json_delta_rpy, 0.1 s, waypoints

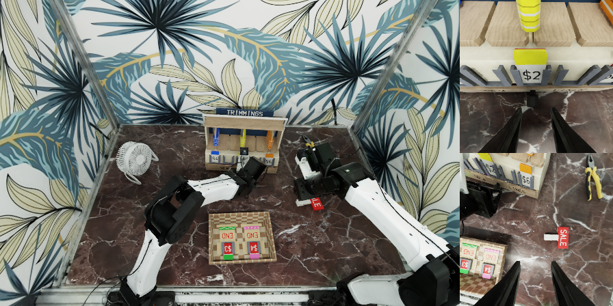R 298 -197 174, 41 10 -91, 24 -97 0, 43. L 439 -16 48, 72 -7 -69, -7 -100 2, 41. Camera -115 58 879, 62 -2 -78, -1 -100 2

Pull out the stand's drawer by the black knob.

{"right": {"position": {"x": 0.8, "y": 0.6, "z": -1.5}, "rotation": {"roll": 0.1, "pitch": 0.2, "yaw": 0.1}, "grip": 0.49}, "left": {"position": {"x": -0.2, "y": 1.9, "z": -1.9}, "rotation": {"roll": 0.6, "pitch": 0.2, "yaw": 0.7}}}
